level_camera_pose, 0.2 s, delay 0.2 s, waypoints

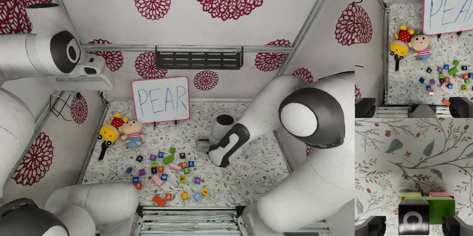R 199 824 438, 0 100 0, 100 0 -2, 59. L -314 422 454, 0 100 0, 100 0 2, 78. Camera 888, 0 77 64, 100 0 0
R550706359500600500600500498059 L422605363500600500600500502078

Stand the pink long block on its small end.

R547697356500600500600500499060 L422605363500600500600500501078
